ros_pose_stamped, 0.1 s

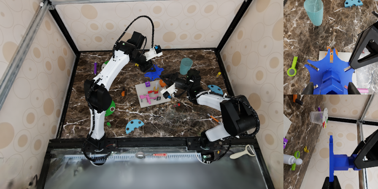R 349 -69 197, 51 85 -17, 0 20 98, 6. L 392 -13 241, 12 -64 -76, -97 -25 5, 49. Camera -150 43 923, 47 1 -88, -2 -100 -2
right_pose: {position: {x: 0.3486, y: -0.0687, z: 0.1969}, orientation: {x: 0.168, y: 0.746, z: 0.612, w: 0.202}}
right_gripper: {position: 0.0060}
left_pose: {position: {x: 0.3918, y: -0.0129, z: 0.2410}, orientation: {x: 0.748, y: -0.566, z: 0.258, w: 0.231}}
left_gripper: {position: 0.0495}

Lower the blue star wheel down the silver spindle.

right_pose: {position: {x: 0.3487, y: -0.0687, z: 0.1969}, orientation: {x: 0.169, y: 0.746, z: 0.611, w: 0.203}}
right_gripper: {position: 0.0000}
left_pose: {position: {x: 0.3907, y: -0.0130, z: 0.2423}, orientation: {x: 0.747, y: -0.567, z: 0.258, w: 0.231}}
left_gripper: {position: 0.0076}
